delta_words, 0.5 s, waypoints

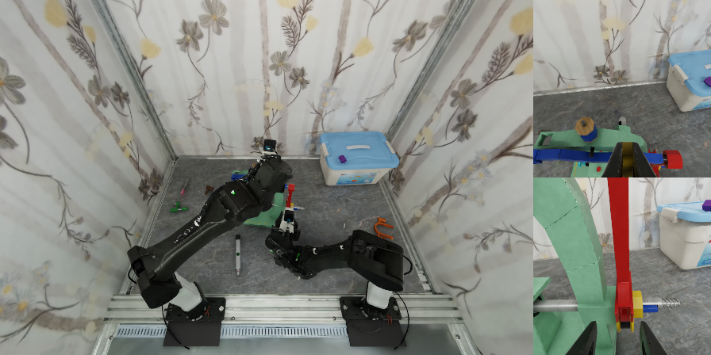R 77 752 420, 11 13 99, 99 5 -12, 36. L 11 507 450, 14 40 91, 99 0 -15, 10. Camera 897, 0 78 63, 100 0 0

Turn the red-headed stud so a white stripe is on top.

R left 50 up 102 near 25 tipaway 1 ccw 2 tipleft 36 close 1 L right 0 tipaway 0 close 10
